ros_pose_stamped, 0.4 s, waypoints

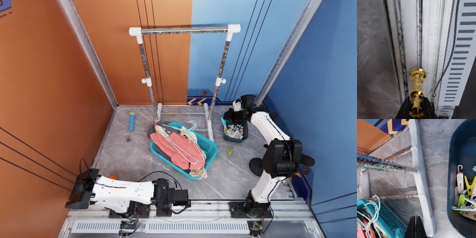R 466 -235 181, 51 38 -77, -15 -84 -51, 3. L 6 120 73, 0 0 -100, -100 1 0, 18. Camera -127 57 878, 64 0 -76, 0 -100 0
right_pose: {position: {x: 0.4657, y: -0.2353, z: 0.1811}, orientation: {x: -0.930, y: 0.143, z: -0.238, w: 0.239}}
right_gripper: {position: 0.0025}
left_pose: {position: {x: 0.0055, y: 0.1197, z: 0.0733}, orientation: {x: -0.702, y: 0.712, z: -0.001, w: 0.000}}
left_gripper: {position: 0.0183}

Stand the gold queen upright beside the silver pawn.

right_pose: {position: {x: 0.3998, y: -0.1328, z: 0.2116}, orientation: {x: -0.825, y: 0.178, z: -0.221, w: 0.488}}
right_gripper: {position: 0.0000}
left_pose: {position: {x: 0.0433, y: 0.1422, z: 0.0869}, orientation: {x: -0.812, y: 0.584, z: 0.001, w: 0.003}}
left_gripper: {position: 0.0045}
